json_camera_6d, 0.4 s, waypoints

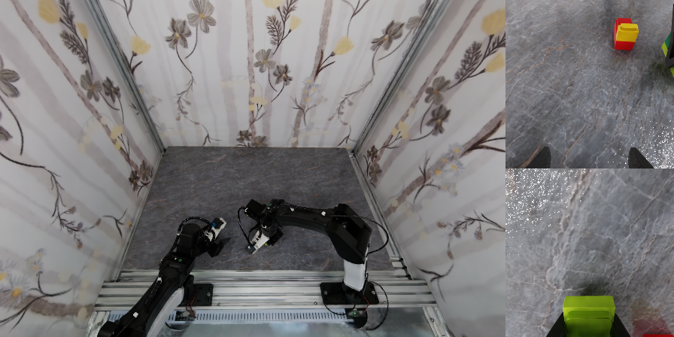R 61 297 878, -2 63 78, -69 -58 44, 30. L -123 275 856, 59 -11 80, 70 55 -45, 59. Camera 899, 1 -63 -77
{"right": {"position": [0.061, 0.297, 0.878], "rotation": [-0.727, 0.524, -0.444, -0.686, -0.576, 0.444], "gripper": 0.030}, "left": {"position": [-0.123, 0.275, 0.856], "rotation": [0.390, -0.827, -0.404, 0.705, 0.551, -0.447], "gripper": 0.059}}

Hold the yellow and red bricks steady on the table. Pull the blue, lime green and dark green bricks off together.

{"right": {"position": [0.062, 0.311, 0.888], "rotation": [-0.714, 0.537, -0.450, -0.700, -0.551, 0.455], "gripper": 0.019}, "left": {"position": [-0.123, 0.275, 0.856], "rotation": [0.397, -0.827, -0.397, 0.704, 0.552, -0.446], "gripper": 0.060}}
